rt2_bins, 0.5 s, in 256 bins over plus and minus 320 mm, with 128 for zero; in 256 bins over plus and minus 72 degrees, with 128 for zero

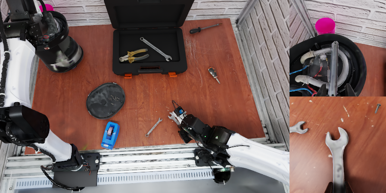R 141 -163 23, 42 30 -86, 58 -81 0, 14. L 500 375 301, 74 20 -64, 26 -97 0, 25. Camera -21 19 856, 35 -2 -94, -4 -100 1

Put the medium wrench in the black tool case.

0 166 137 162 133 119 132 255 128 128 128 128 128 128 190
